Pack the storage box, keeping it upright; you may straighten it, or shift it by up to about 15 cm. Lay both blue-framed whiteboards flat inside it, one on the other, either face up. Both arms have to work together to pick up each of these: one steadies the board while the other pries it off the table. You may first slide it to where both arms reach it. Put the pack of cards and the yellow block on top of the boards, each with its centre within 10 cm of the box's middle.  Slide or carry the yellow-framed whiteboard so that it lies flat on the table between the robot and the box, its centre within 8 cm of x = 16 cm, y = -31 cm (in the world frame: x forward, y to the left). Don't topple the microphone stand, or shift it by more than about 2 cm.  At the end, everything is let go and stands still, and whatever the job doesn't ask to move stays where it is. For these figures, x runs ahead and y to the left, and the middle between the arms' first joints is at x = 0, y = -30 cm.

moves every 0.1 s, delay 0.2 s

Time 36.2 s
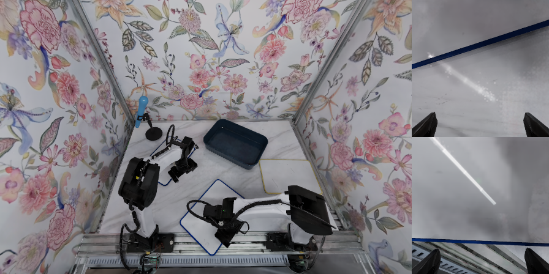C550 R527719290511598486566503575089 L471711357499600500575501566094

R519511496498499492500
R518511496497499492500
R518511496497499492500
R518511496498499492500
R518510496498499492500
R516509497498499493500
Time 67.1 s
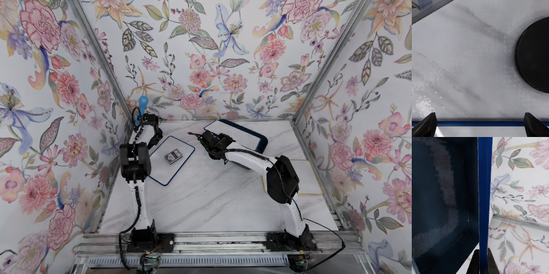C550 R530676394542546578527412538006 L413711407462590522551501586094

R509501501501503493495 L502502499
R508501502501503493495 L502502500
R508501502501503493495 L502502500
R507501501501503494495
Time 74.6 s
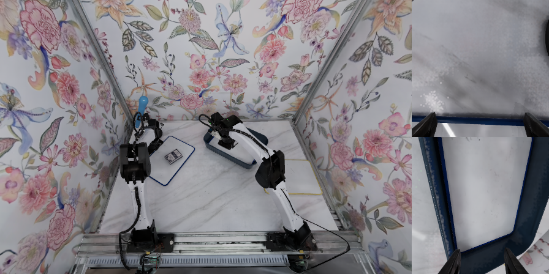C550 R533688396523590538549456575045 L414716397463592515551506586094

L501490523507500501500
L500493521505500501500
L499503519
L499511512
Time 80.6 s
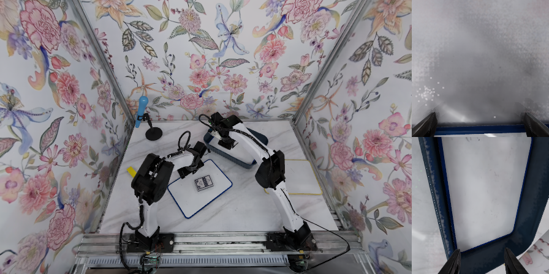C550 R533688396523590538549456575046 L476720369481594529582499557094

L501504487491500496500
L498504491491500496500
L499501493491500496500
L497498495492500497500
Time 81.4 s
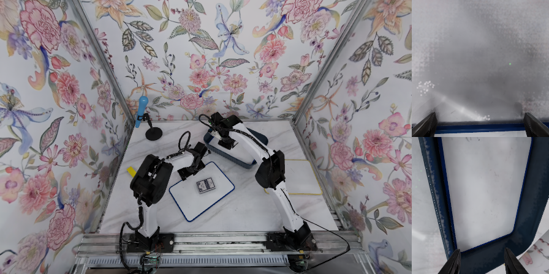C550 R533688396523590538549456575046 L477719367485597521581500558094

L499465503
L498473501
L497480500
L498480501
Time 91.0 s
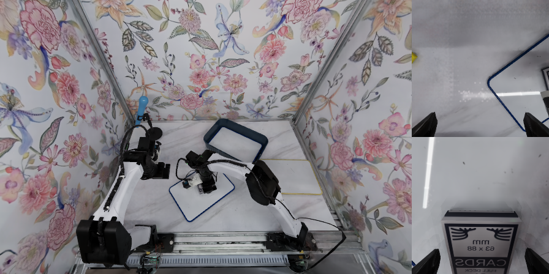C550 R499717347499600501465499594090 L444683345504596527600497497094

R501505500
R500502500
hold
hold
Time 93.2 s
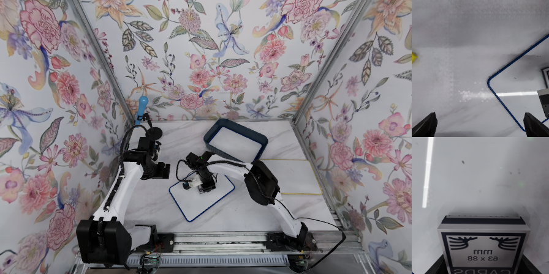C550 R499719347500600501465499594064 L444683345504596527600497497094

R499498501
R499499501
R499497501
R500494500
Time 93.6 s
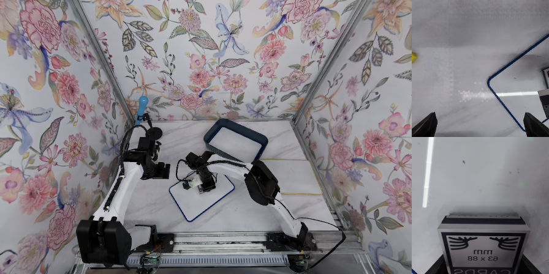C550 R499718347500600501465499594064 L444683345504596527600497497094

R500484500
R500475500
R501463500
R502456499
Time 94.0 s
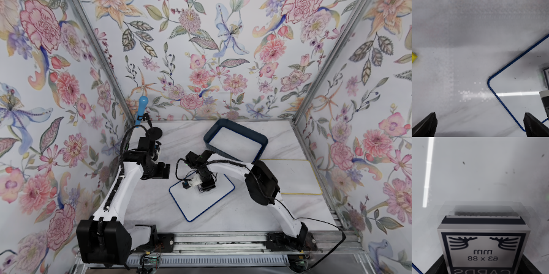C550 R498714348500600502465499594064 L444683345504596527600497497094

R504467497
R506481496
R508492495
R506494496
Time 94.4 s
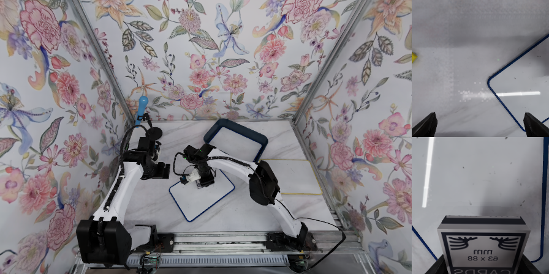C550 R497706348499600502465498594064 L444683345504596527600497497094

R503494498
R502494499
R502494499
R501494499
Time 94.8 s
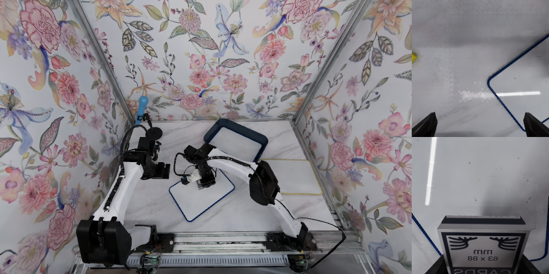C550 R499706348501600501465500594064 L444683345504596527600497497094

R501495500
R501496500
hold
hold
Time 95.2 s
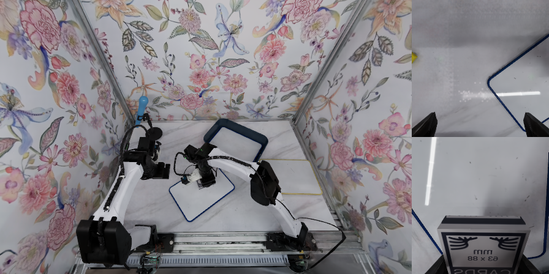C550 R499704347500600501465499594064 L444683345504596527600497497094

R501502500
hold
hold
hold
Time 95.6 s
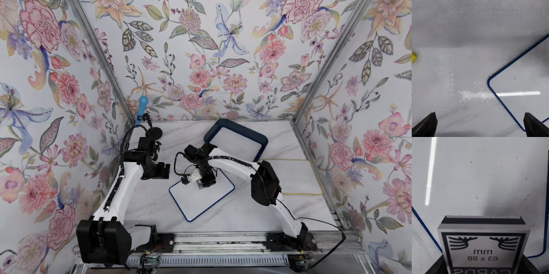C550 R499704347501600501465499594064 L444683345504596527600497497094

hold
R503497498 L502497503499498500500
R506493495 L503493505498497500500
R515483489 L509490512497493498500
R520474485 L513488519495490497500
R525470482502501503490 L518492523494487496500
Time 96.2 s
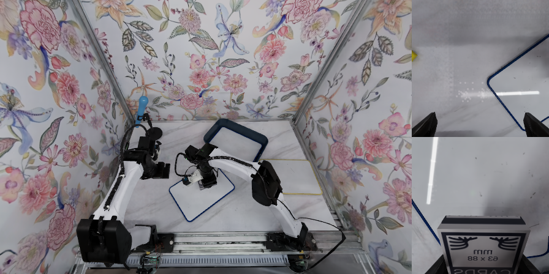C550 R502703345502600500465501594064 L444682346504596526600496500094

R527470481502501503490 L520498523493485497500
R528475481 L521501521492484497500
R527480482 L522507520492483497500
R528484481501502502490 L522511520492482498500
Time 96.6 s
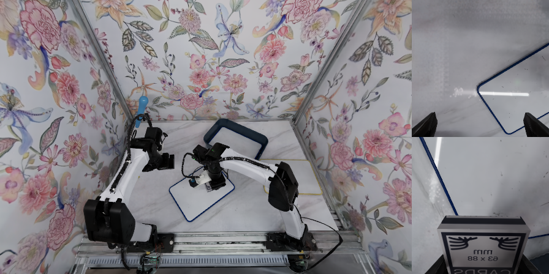C550 R511692338499600502465498594064 L450681354505598521599493511094

R530485479 L523515520492482499500
R519489487 L516511514494486499500
R518489487502503502490 L517514514495485500500
R522492484501503502490 L519518514495485500500
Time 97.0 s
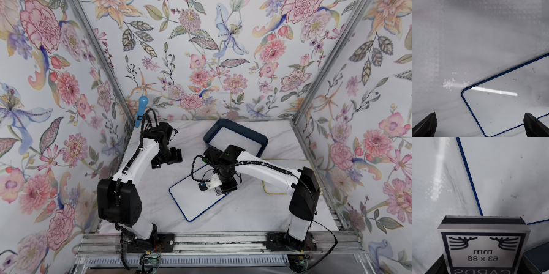C550 R522685331497600503465496594064 L458685360505599513596492527094

R531492479501504501490 L525523519494484501500
R521492486501503502490 L519520516496487501500
R520491487502504503490 L518523515497487501500
R523494484501504503490 L519525514497486502500
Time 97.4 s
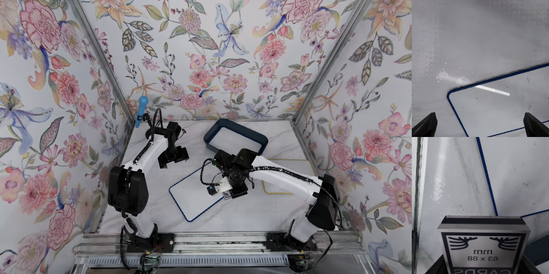C550 R531681325495600505467494594064 L464692364504600506592494539094

R530495479501505503490 L523532517496485502500
R526489481503507506490 L525540515496486503500
R522488484503508507490 L522542512497486503500
R519489486503509507490 L520541511498486503500
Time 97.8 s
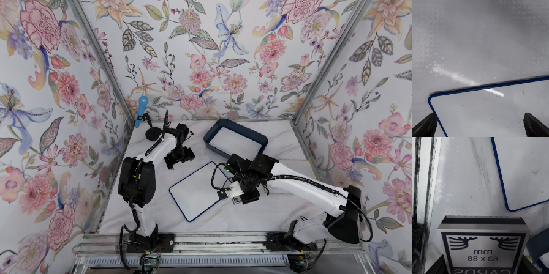C550 R540678318490599508471489595064 L471702367502600501587498550094

R511495492501507504490 L513529509499489502500
R503489497502510506490 L507519506500493502500
R496481502502513509490 L502508504501496502500
R483475511503515511490 L501505502500498502500
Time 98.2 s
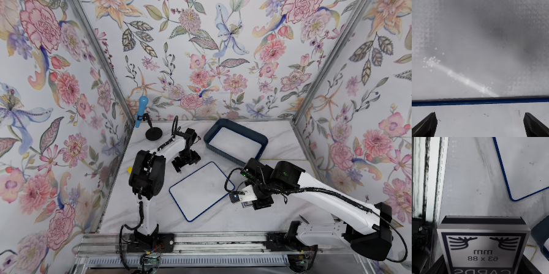C550 R546674314485598512478485596064 L475710369501600499582499557094

R472470518503516512490 L500505500
R469473521502514511490 L499505499
R463487524500514508490 L500505499
R459498526498514506490 L500504499
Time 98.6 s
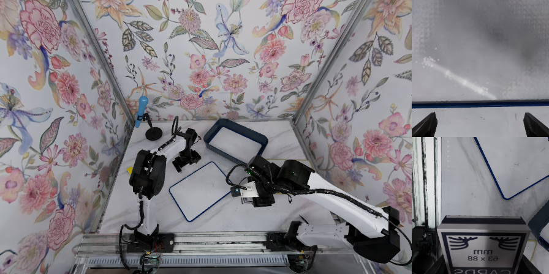C550 R542666317477596517494481598064 L475710369501600500581499559094

R460500526499512506490 L500503500
R462512524499511504490
R465521521498510503490
R470522518498509502490 L500498501
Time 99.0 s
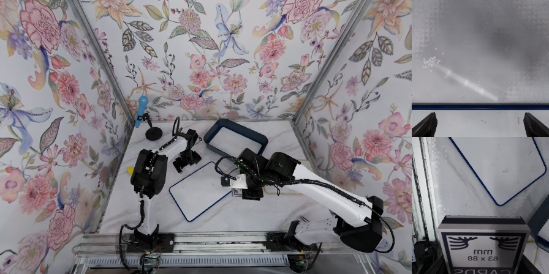C550 R534669322479596516505485599064 L475712369499600499581501559094

R478532514497508500490
R486539508496506498490
R492544504496505496490
R496545501496505495490
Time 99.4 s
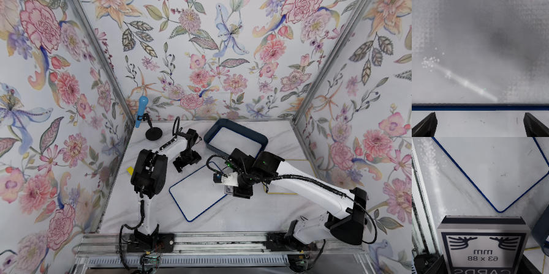C550 R531678324483598513511489599064 L475711370499600500581501559094

R500544498496504496490
R503543496496503496490
R499530499498502498490
R501529499498502498490
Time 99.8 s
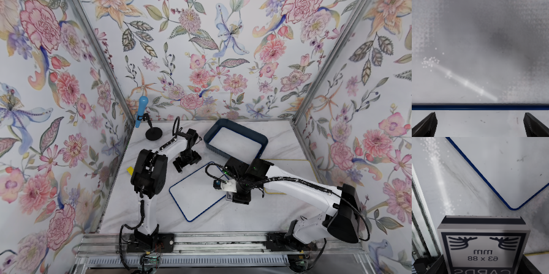C550 R535690322491599507513494599064 L475711369499600499581501559094

R504531497498502497490
R510538493497502495490
R512540491496502495490
R510540492497502496490
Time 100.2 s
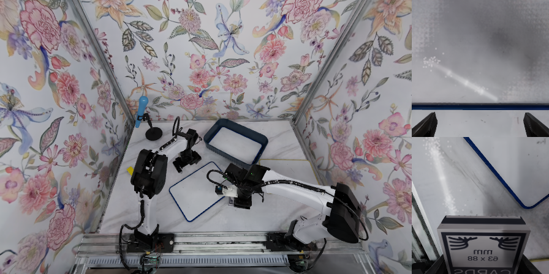C550 R538699319496600504513496599064 L475711369499600499581501559094

R504530497
R499528500
R496528503500501501490
R495530503
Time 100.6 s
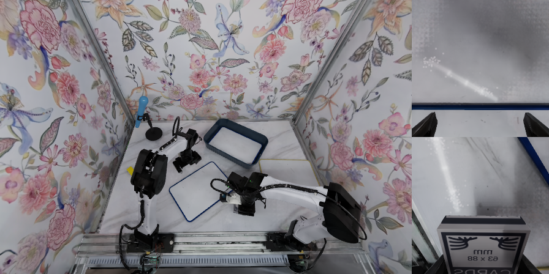C550 R543709316500600501514499599064 L475711369499600499581501559094

R495529503
R493524504
R493521504
R493518504
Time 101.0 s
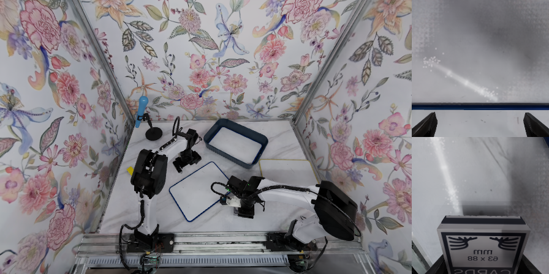C550 R544717316500600501514499599064 L475711369499600499581501559094

R494517503
R495513503
R496511502
R497509501500501499514
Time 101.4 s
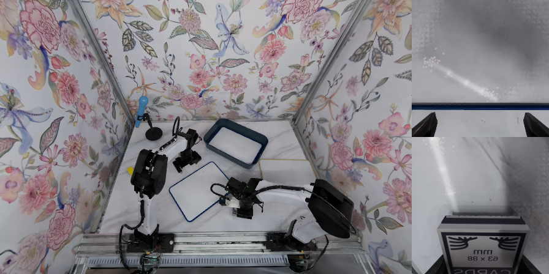C550 R543719316499600501514499599064 L475711369499600499581501559094

R498508501499501499506
R499508500
R499508500
R499507500
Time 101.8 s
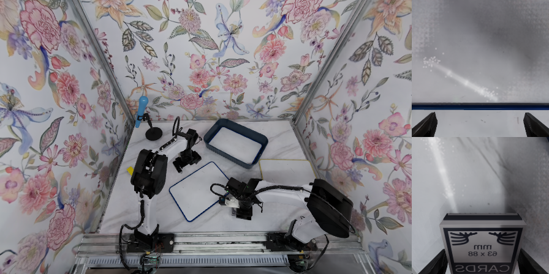C550 R542720316499600502514499599070 L475711369499600499581501559094

R499504500
R499503500
R499502500500500500517
R499501500500500500517
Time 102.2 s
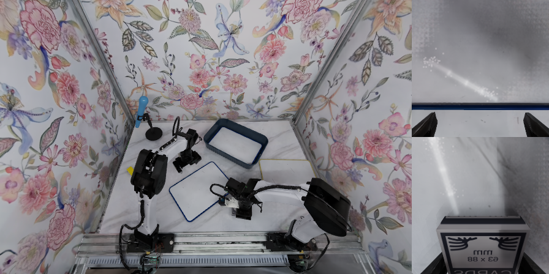C550 R542721317500600501515499599073 L475711369499600499581501559094

R499498499499500500510
R500495498
R500488498
R500481498
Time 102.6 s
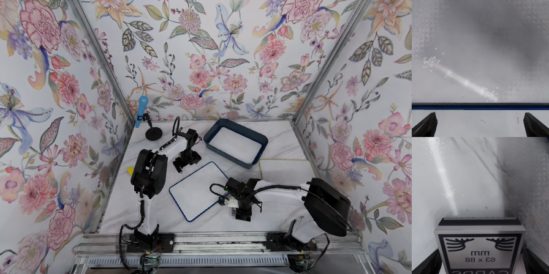C550 R542721317499600502515498599085 L475711369499600499581501559094

R499473499
R497470500
R499471499
R500478498
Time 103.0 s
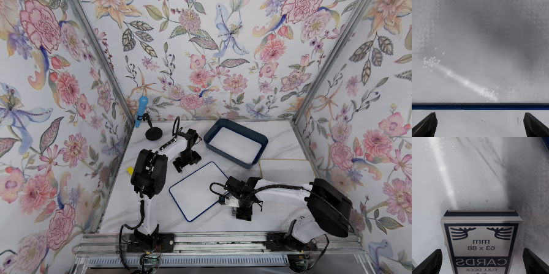C550 R542715317500600502515498599085 L475711369499600499581501559094

R502482497
R501483497
R500482498
R498481499
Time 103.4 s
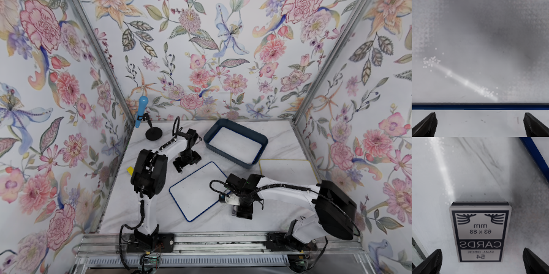C550 R543711317501600501515499599085 L475711369499600499581501559094

R498481499
R499482499
R499485499
R499488499
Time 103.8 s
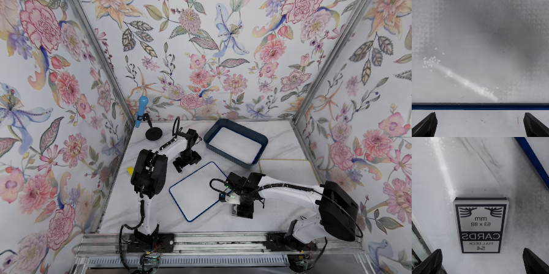C550 R543709317501600501515499599085 L475711369499600499581501559094

R498490499
R498490500
R497490500
R497492500
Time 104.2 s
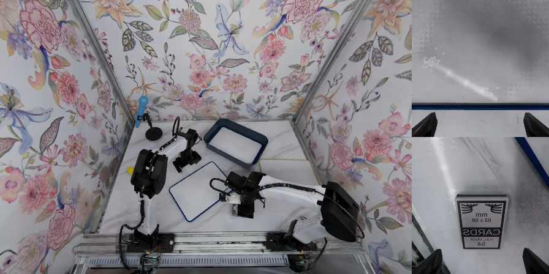C550 R543707316502600501515499599085 L475711369499600499581501559094

R499495499
hold
hold
hold
